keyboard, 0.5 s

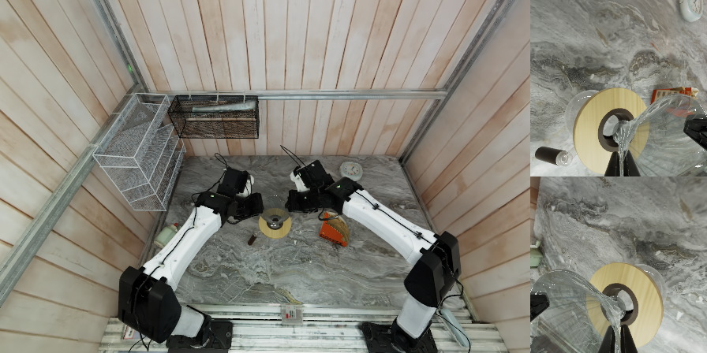R 58 683 418, -52 80 30, 85 48 21, 6. L -37 681 410, 48 78 39, 86 -50 -6, 5. Camera 892, -2 78 62, 100 3 0

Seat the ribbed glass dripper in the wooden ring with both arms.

R> d1 f17 x5 L> d1 f16 s1 x5
